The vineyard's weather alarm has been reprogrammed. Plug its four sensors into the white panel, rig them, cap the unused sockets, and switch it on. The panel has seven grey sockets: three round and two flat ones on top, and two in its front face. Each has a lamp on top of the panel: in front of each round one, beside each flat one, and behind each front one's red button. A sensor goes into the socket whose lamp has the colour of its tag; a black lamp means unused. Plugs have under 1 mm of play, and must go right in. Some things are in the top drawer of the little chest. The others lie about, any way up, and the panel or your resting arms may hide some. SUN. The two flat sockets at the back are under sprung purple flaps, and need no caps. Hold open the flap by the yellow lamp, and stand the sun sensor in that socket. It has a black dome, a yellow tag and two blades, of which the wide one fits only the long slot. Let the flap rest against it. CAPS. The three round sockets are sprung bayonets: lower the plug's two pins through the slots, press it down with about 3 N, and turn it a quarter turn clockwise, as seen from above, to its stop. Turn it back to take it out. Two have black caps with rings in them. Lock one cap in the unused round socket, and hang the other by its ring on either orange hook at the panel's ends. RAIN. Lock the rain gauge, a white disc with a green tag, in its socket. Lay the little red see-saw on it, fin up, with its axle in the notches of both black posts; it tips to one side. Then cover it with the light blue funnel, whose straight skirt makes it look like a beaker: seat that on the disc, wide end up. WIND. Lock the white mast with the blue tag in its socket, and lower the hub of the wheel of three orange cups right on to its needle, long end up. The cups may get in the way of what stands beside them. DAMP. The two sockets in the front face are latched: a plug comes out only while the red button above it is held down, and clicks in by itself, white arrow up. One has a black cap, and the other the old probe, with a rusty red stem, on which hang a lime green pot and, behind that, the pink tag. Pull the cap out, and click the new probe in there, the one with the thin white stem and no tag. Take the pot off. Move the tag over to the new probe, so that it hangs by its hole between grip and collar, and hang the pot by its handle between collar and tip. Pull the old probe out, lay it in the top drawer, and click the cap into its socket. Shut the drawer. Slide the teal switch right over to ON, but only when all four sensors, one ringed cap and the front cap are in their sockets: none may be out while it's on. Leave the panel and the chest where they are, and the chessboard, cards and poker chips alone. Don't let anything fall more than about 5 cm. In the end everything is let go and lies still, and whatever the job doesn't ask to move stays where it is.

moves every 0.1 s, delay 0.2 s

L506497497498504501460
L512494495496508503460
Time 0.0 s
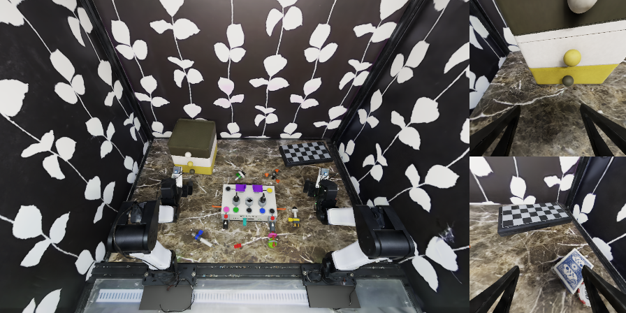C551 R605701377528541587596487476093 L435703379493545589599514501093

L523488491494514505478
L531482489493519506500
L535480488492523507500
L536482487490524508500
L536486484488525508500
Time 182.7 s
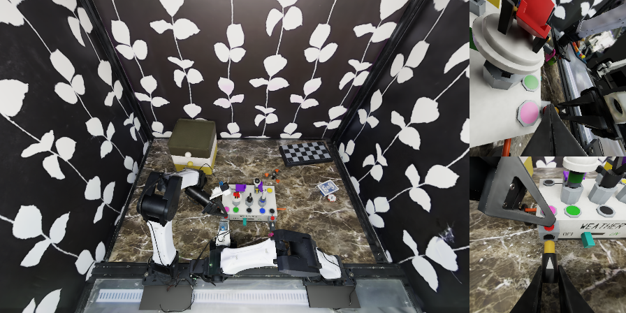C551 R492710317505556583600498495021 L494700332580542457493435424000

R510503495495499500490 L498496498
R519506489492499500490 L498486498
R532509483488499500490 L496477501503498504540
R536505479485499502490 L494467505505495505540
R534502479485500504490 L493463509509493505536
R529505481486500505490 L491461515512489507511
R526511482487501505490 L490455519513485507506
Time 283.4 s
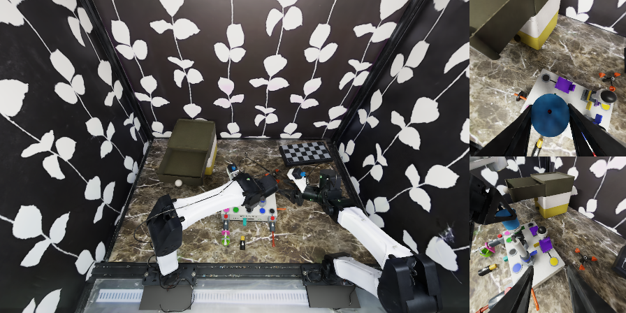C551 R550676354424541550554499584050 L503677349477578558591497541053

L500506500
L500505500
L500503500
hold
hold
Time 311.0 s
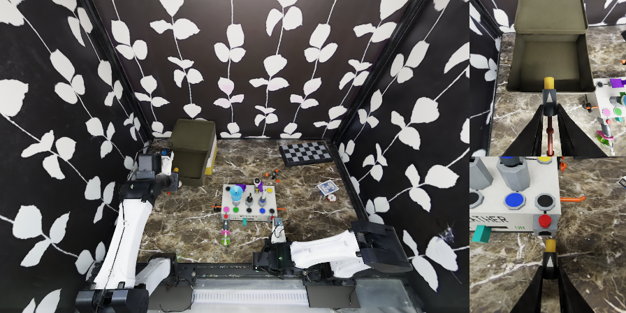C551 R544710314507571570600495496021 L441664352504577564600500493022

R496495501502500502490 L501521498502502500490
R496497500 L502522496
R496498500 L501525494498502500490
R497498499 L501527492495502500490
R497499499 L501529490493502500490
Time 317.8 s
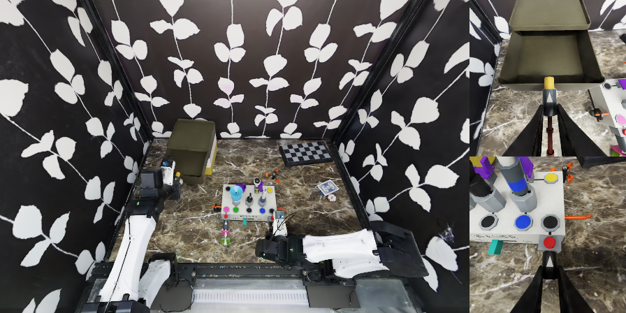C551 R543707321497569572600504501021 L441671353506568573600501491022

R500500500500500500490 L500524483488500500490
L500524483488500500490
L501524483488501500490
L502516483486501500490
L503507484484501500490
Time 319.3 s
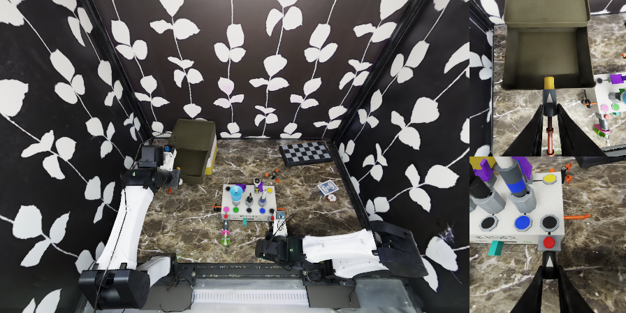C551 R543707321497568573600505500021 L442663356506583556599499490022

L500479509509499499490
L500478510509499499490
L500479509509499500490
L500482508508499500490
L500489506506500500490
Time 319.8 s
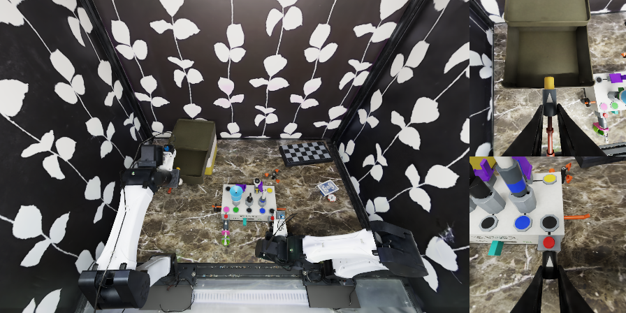C551 R543707321497568573600505499021 L442661355506583556599499490022

L500493503504500500490
L501496502
hold
hold
hold
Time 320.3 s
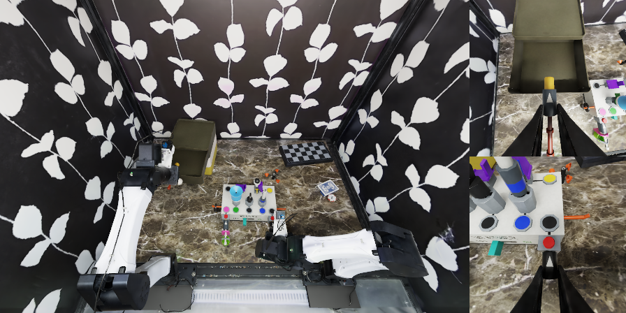C551 R543707321497568573600505499021 L442658357506579561600500491022

hold
R499500500500500500519 L501505509
R500500500500500500519 L502508519499500499490
R502496496500501499513 L503513532499500498490
R505491492 L504518542498500497490
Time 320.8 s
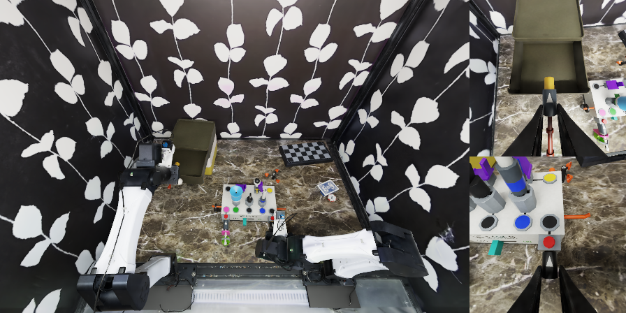C551 R543708320496569572600506500031 L442658358506578562600500490022

R506489491502502498500 L505517542499500497490
R504480491502502500493 L506515544500501497490
R502474491502503501493 L507512544501501496490
R502472492503503501500 L507512543501501496490
R507467502502504500507 L506514534501501496490
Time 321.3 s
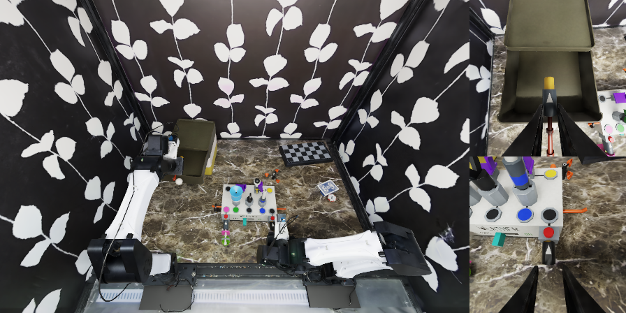C551 R543705316496571571600505502034 L443664372507580560600498491022

R514463512502505498507 L506516525502501497490
R517457518502505498500 L505516519502502497490
R514467515501503497500 L505514514502502497490
R515470516500502495500 L504524507499502498490
R515470518499502493500 L503531502496501498490
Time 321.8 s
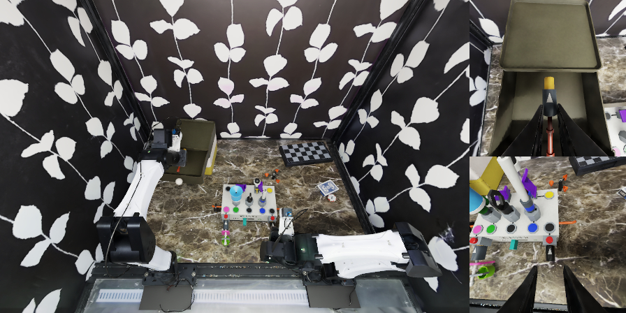C551 R544691317494570571599511498038 L444666384508577564600496491022

R515464521499502494500 L503535499495501498490
R513463527499502496500 L503532498495501498490
R514468531498502496500 L503531497495501498490
R512476530497502495500 L502527497495501498490
R508483533496501495500 L502522498495501498490
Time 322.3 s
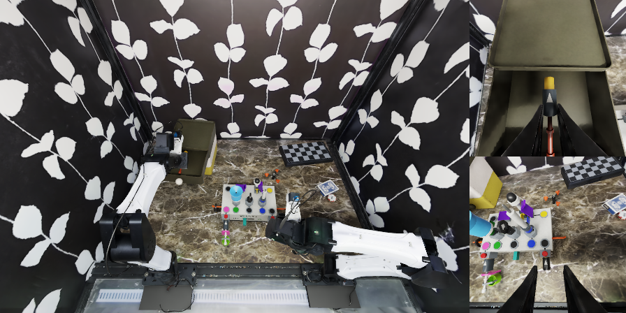C551 R549678325498572569599509492038 L444672384509577564600496491022

R505488538496501496500 L502518498495501499490
R504493541496501496500 L502517498496501499490
R501495544496501498493 L502517498496501499490
R498496546496501499493 L502517498495501499490
R497497550496502500500 L502517497495501499490
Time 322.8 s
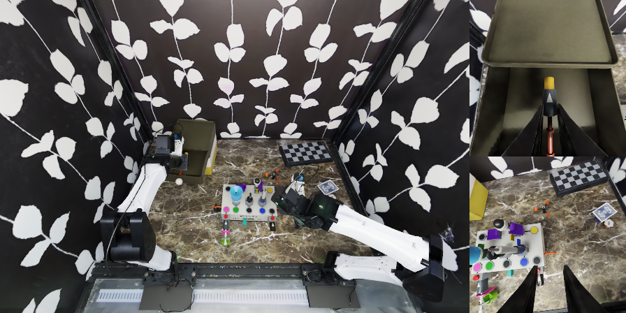C551 R555673338507577564599504485037 L444674384509577563600496491022

R495498538 L502516497495501499490
R496498539499501501500 L502511497497501499490
R499498542498502501500 L502505498
R501497551498504501500
R500498541499503501500
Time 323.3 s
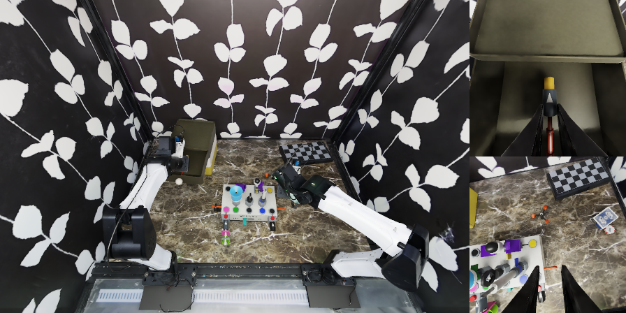C551 R556673352510581558598502481032 L444678384510579560599495491022

R499503539499502500500
R499507541498503500500
R500509545498504500500
R501519544498505500500
R499525541498504500500
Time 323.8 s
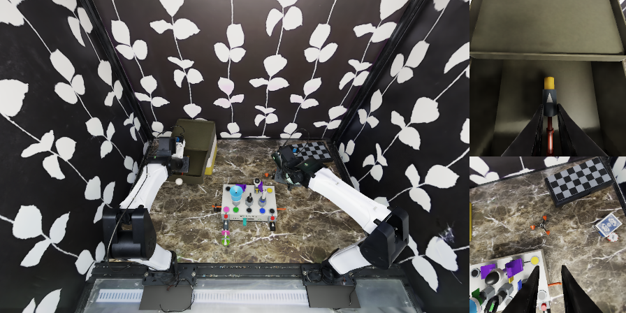C551 R556674366512584553597501475032 L445678384510579560599494491022

R498524537499504500500
R496528535500503500500
R494532531501503501500
R494535530502503501500
R496528525502503501500
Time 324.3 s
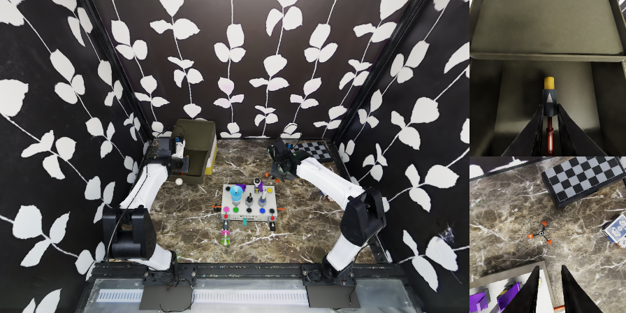C551 R556685377516587547596498471032 L445678384510579560599494491022

R498527522502503501500
R500525519502503500500
R500526517501504500500
R501528515500504499500
R503526513500504499500
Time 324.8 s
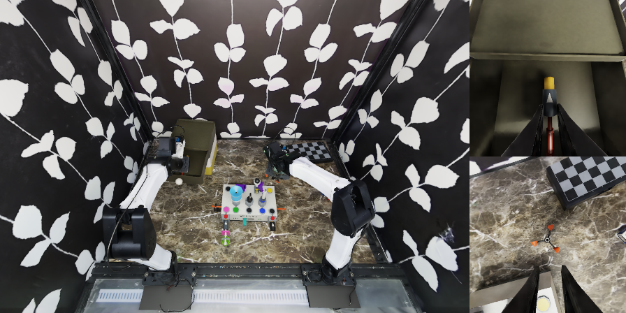C551 R553693383515587547596500471032 L445678384510579560599494491022

R503522512500504500500
R504519511501504500500
R504519511500504500500
R504520510500504499500
R505521510500504499500
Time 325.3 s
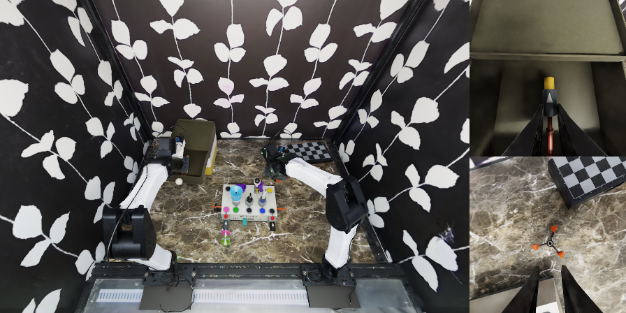C551 R551698385515587546595500470032 L445678384510579560599494491022

R505518509500504499500
R505514509501503499500
R506512507501503499500
R506512507500503499500
R506512506500503499500
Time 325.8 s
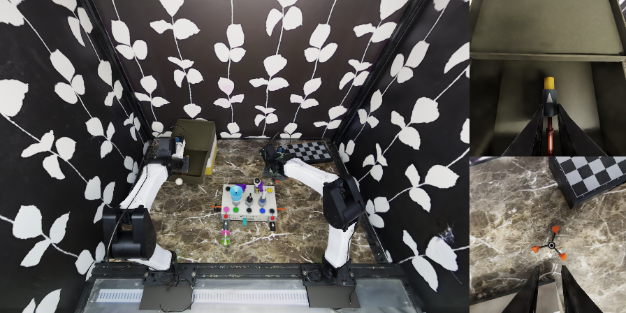C551 R551701386515587546595500470032 L445678384510579560599494491022

R507512506500503499500
R506510505500503499500
R504506503
R502502502
hold
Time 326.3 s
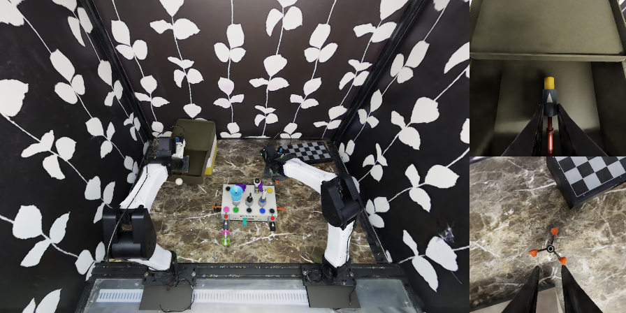C551 R552703387516588546595499468032 L445678384510579560599494491022

hold
hold
hold
hold
hold
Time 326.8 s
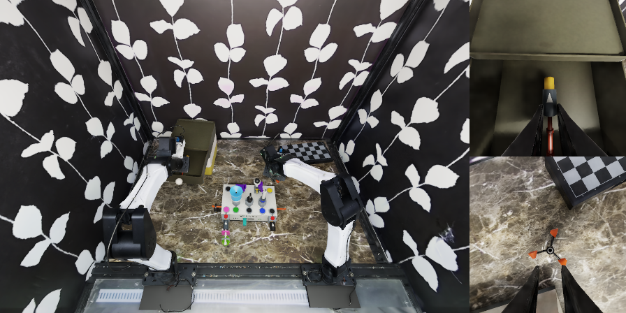C551 R552704388517587546594499467032 L445678384510579560599494491022

hold
R501507506 L499502500
R501514512501500501500 L499505500
R503520516 L499504500
R504520518502501501500 L499502501
R503516514 L499499502500500500521
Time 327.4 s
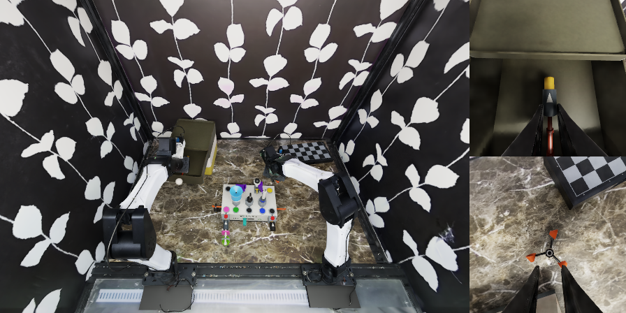C551 R553707389518587545594499466032 L445679383510580560599494491022

R501513510500499500500 L499499502500500500521
R500506506 L499499502500500500516
R499502504
R499499503
R499499503 L499499502
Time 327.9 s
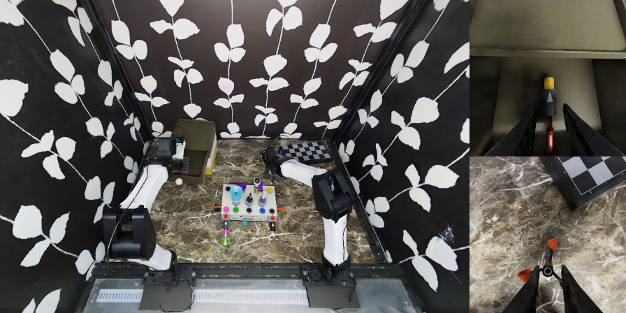C551 R555713393519587545593499464032 L445679383510580560599494491041

R499499503 L499493496499500500500
R498499502 L499487491497500500500
R498499502500499501476 L499474488499500500500
R498499501500499501476 L499463486501500500500
R498499500500499501488 L499469487
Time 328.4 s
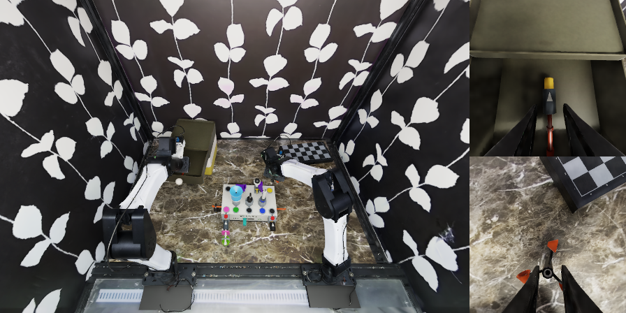C551 R555713393519587545593498465026 L445677383510580559599494491041

R498499500500499501493 L498474478
R498499500500500501493 L497481467498500501500
R498499500500500501493 L496482460497500502500
L494486454498500503467
L493495450498499503467
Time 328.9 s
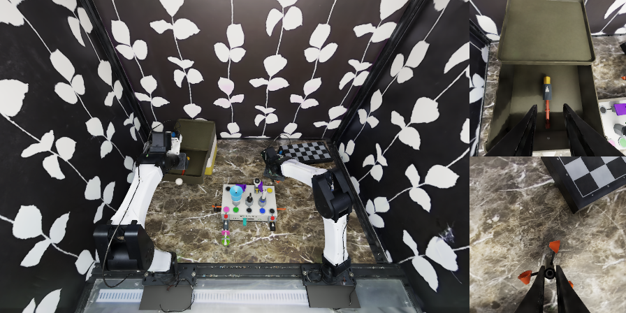C551 R555713393518587545594498465016 L444664378510577563599495490041

L492505447496499503482
L493511461494499503500
L492518464495499503500
L492526464495499503500
L492528465495499503500
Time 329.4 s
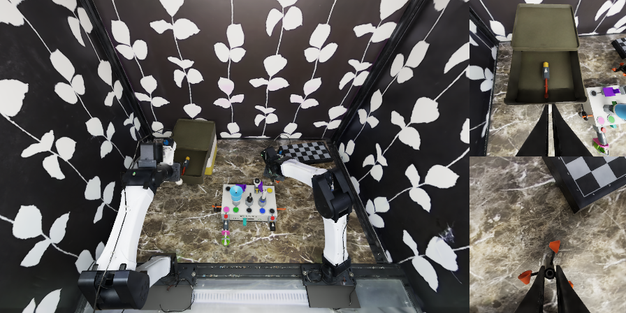C551 R555713393518587545594499466016 L443657361509574567599497489006

L494528477498499503500
L495531489500499502500
L495532496
L495526499
L496518501
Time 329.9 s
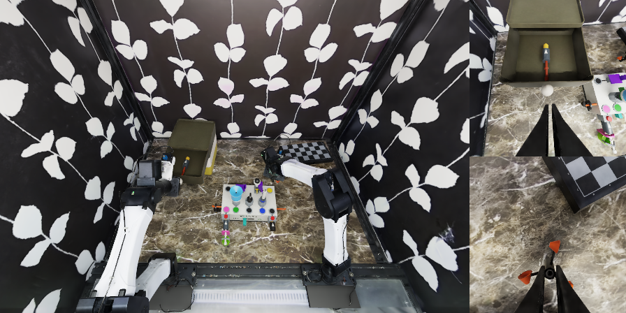C551 R555713393518587545594499466016 L442667351508576565599499490006

L496517499501499501500
L496516498
L496514499499499501500
L497514499
L498514498
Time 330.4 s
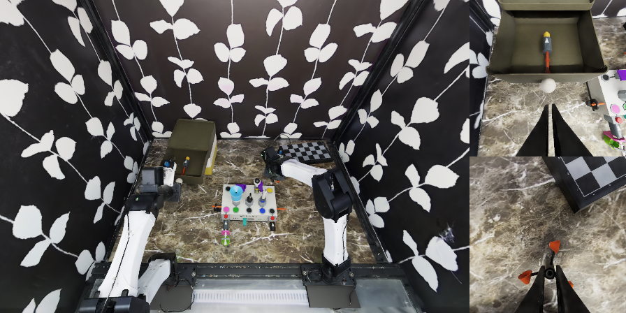C551 R555713393518587545594499466016 L442673350507576565600499490006

L497515497498499501500
L497514497
L497510498
L497508498
L497506498
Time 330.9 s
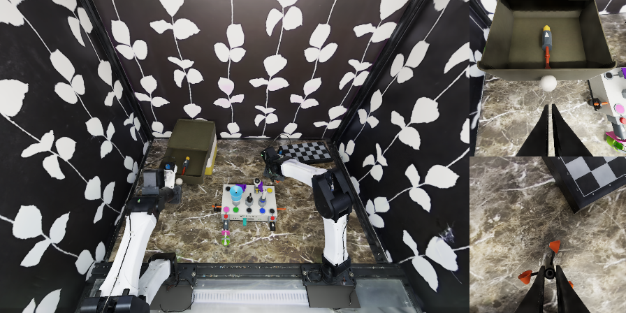C551 R555713393518587545594499465016 L442677350507576564600499490006

L497507498
L497507498
L497507498
L497506499
L498504499
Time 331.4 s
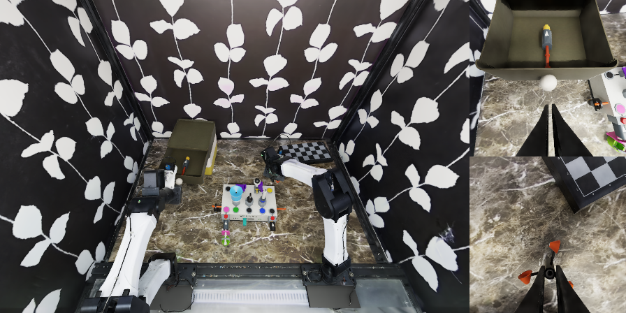C551 R555713393518587545594499465016 L442677349507576564600499490006

L499502500
hold
hold
hold
R501492500 L501499510
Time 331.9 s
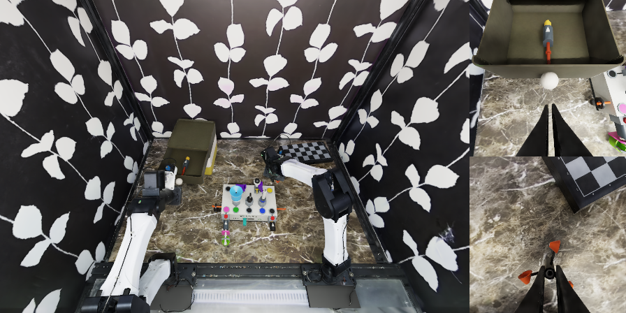C551 R555713393518587545594499465016 L441678349506577564600499491006

R501484500 L502497519502501500500
R501472500504500505490 L504496530
R501463498507499509490 L505492538503500500500
R502455496511499516490 L506487545504500500500
R501452496514498521490 L506486548505500499500
R499455497516497524490 L506486550506499499500
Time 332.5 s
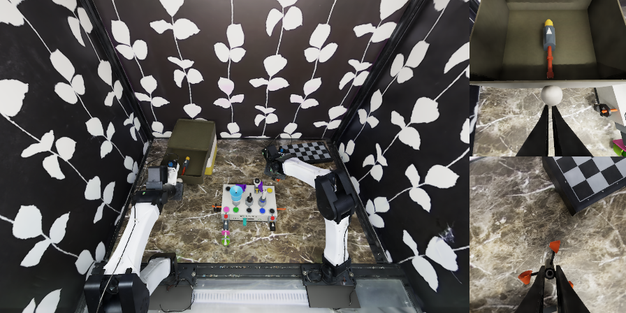C551 R555708393515587547594502465016 L442681356506579561600500490006

R495458499517496525490 L507486551506499499500
R491460498518496526490 L507485552506499499500
R488458498519495526490 L507485553506499499500
R485455496519495527490 L507486553506499498500
R484453495520495527490 L507486553506499498500
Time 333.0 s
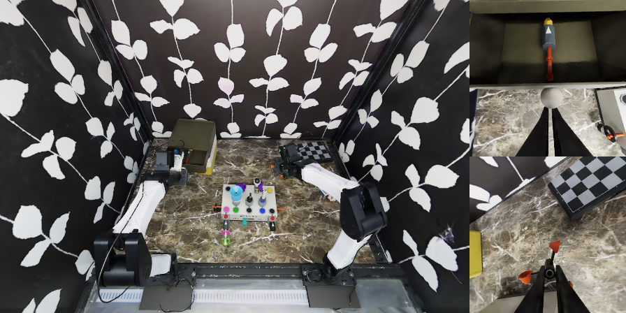C551 R558693390495579561589531468016 L443682372506580560599500489006

R482452493520495527490 L507487545506499499500
R481453491520495527490 L506487537506499499500
R479453489521495528490 L505487530505499499500
R478452487521495528490 L505487528505499499500
R478451486521495528490 L504487523505499499500
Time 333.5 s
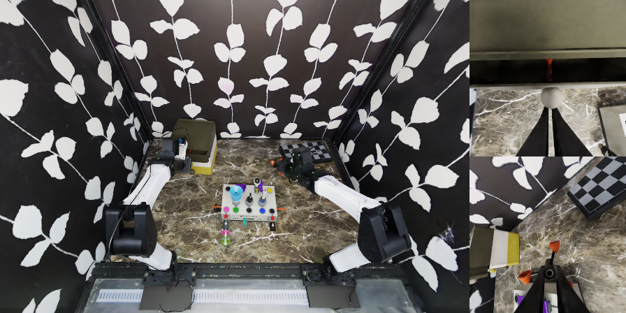C551 R554681386473561574577560478016 L445682386506580560599500489006

R478448486522495527490 L504489516505499499500
R478447484522495527490 L504490512504499498500
R477446482522494527490 L504490511504499498500
R478446481523494527490 L504490511504499498500
R479445480523495528490 L504490511504499499500
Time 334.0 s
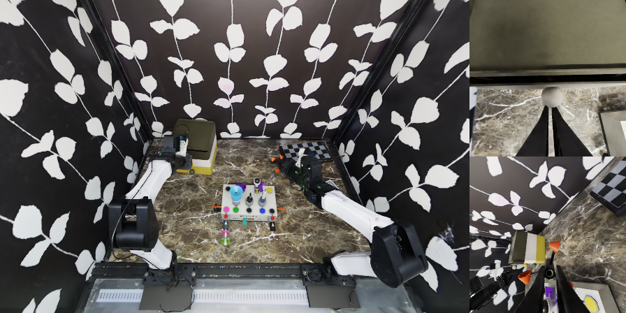C551 R550669381459536584556583492016 L445681389506579560599500489006

R480445478523495528490 L504491510504500499500
R482444478523495527490 L503493508503500499500
R490452483519497521490 L502496505
R493454483518498519490 L501498503
R494457482517498518490 L501498502
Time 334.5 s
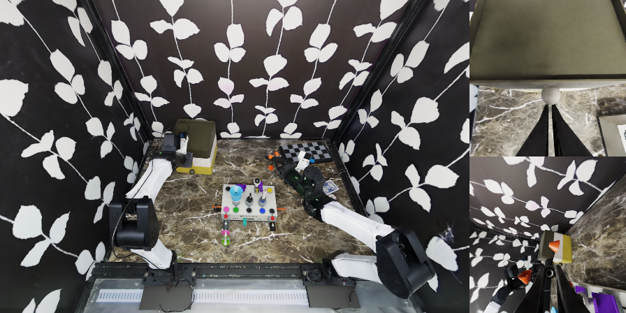C551 R542657375449507586530595510016 L445679391506578563600500490006

R493461480517497518490 L501499502
R495469484514498514490
R497473486512498512490
R497477487511498510490
R496483487509498509490
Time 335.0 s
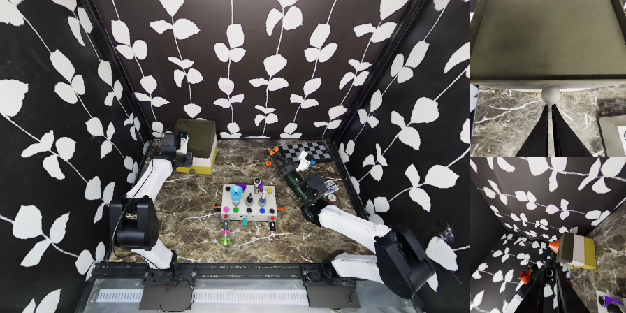C551 R540646372450486585512596523016 L445679392506578563600500491006

R495487487508498508490
R496489488507498507490
R496489488508498507490
R497489488508498507490
R497492489506497505490
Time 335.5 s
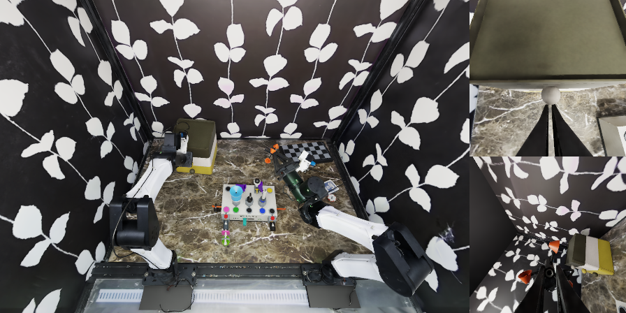C551 R539640370452475584503595530016 L446679392506577563600500491006

R498493490505497503490
R498495491504498502490
R498496492504498501490
R498497492504498501490
R498498492504497501490
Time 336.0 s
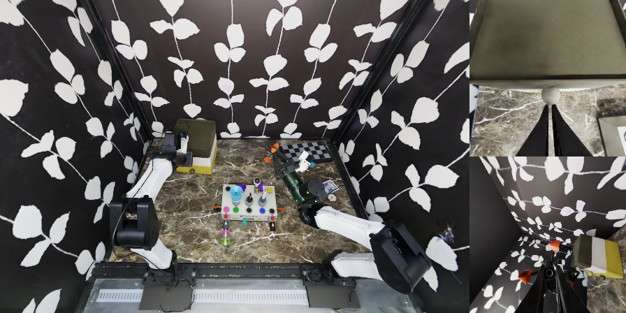C551 R538639369453470583499594533016 L446679392506577563600500491006

R498499493503498500490
R497499495
R497499497
R498500498
hold
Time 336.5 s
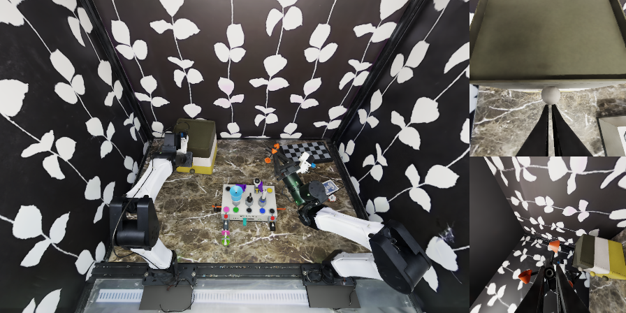C551 R538638367453467582497593535016 L446679392506577563600500491006

hold
hold
hold
hold
L498500492
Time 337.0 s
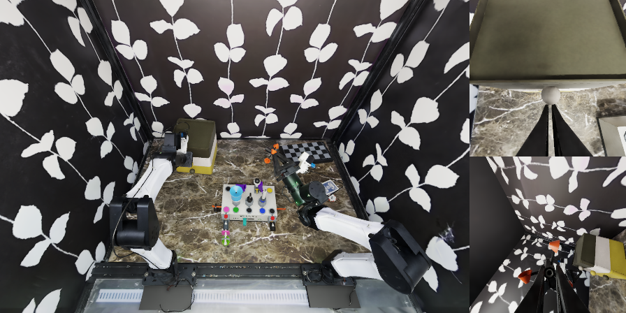C551 R538638367452467581497593536016 L446679392506577563600500491006

L497500485
L506496478499501496532
L515491470496503492532
L528487468491506487518
L538490467487508483500
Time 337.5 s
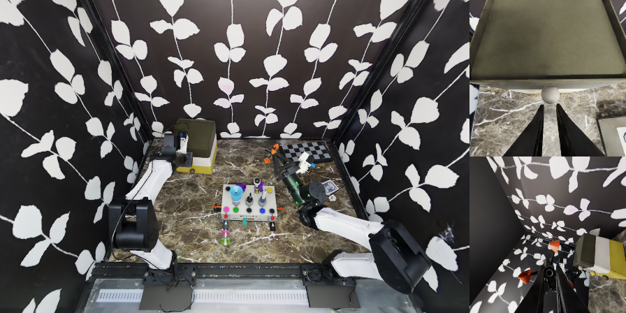C551 R538638367452467581498593536016 L446677392507575566600499490028

L533497470485507485500
L534497469483507484500
L535498468481508482500
L531501469482507485500
L534503469480508484500
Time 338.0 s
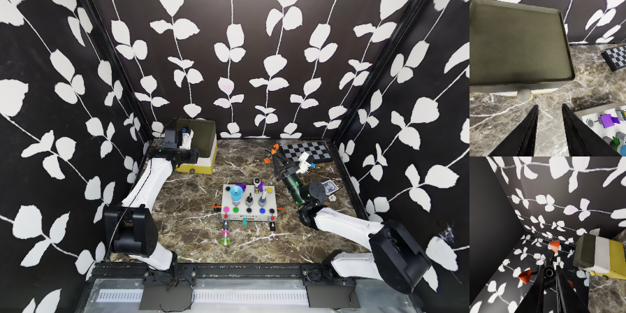C551 R538638367452467581498593536016 L458667389525572564597482482037

L536506468478508483500
L531508470479507485500
L533504470479508484500
L535501469479508483500
L530503471480507485500
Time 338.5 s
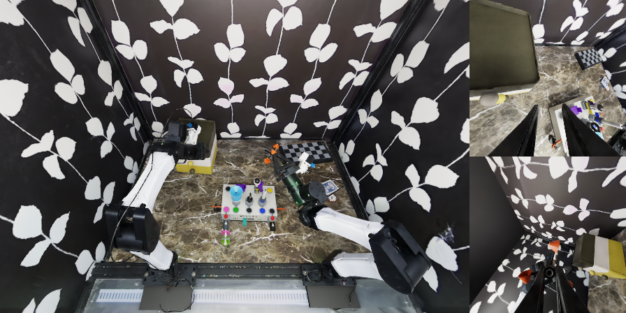C551 R538638367452467581498593536016 L471660386545570555589463475037

L533501470480508484500
L535499470479509483500
L530501473481508485500
L532498472480508484500
L533497471480509483500
